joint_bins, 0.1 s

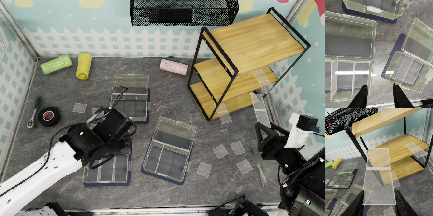R joints -37 36 47 -37 -46 -1, 236 -330 300, 93 21 -30, 11 -95 -30, 43. L joints -45 80 67 -56 -3 -51, 231 96 158, 30 -20 -93, 11 -96 25, 39. Camera -5 -3 863, 47 -5 -88, -2 -100 4

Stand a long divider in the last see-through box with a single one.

141 110 117 130 140 144 0 130 132 137 127 132 123 110
